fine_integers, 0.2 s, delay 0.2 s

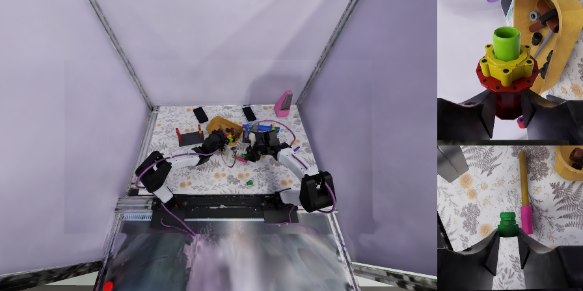R 246 -132 116, 22 76 -62, 90 -40 -18, 27. L 371 13 161, 75 -53 -41, -34 23 -91, 34. Camera -174 11 958, 51 2 -86, 1 -100 -2
24603,-13180,11574,-20576,-12047,-8403,2674,37066,1325,16070,-10571,20255,-13225,3381

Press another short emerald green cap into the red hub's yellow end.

29365,-10180,16373,-21419,-9816,-8265,0,37064,1327,16083,-10570,20244,-13237,0
